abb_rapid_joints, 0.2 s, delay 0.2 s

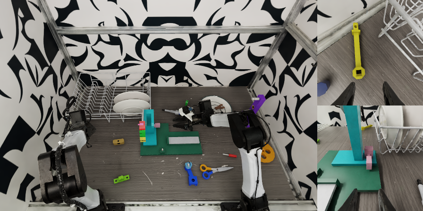R joints 15 131 77 7 -70 -45, 419 -32 62, -1 96 -26, 100 1 0, 31. L joints 19 88 47 -11 -8 -31, 355 437 74, 52 30 -80, 72 -66 22, 41. Camera -125 73 887, 63 -2 -78, -1 -100 1
T_ROB_R: MoveAbsJ [15.4,130.9,76.8,6.9,-69.6,-45.2], vmax, fine, tool0;
T_ROB_R: g_MoveTo 31.3;
T_ROB_L: MoveAbsJ [18.5,87.9,47.3,-11.4,-7.7,-31.4], vmax, fine, tool0;
T_ROB_L: g_MoveTo 40.9;

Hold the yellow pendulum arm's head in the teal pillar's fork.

T_ROB_R: g_MoveTo 31.6;
T_ROB_L: MoveAbsJ [17.4,98.2,55.9,-14.2,-21.0,-42.8], vmax, fine, tool0;
T_ROB_L: g_MoveTo 41.8;
